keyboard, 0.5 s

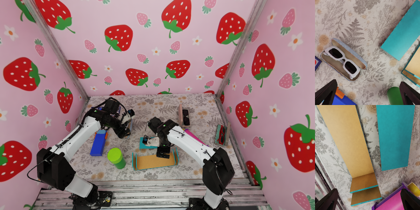R 21 764 325, -2 100 9, 15 -8 99, 96. L -211 722 436, 30 91 28, 59 5 -81, 96. Camera 900, -2 76 65, 100 2 0

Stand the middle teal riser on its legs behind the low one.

R> d12 f23 s2 k2 q10 l13 L> a1 f1 s2
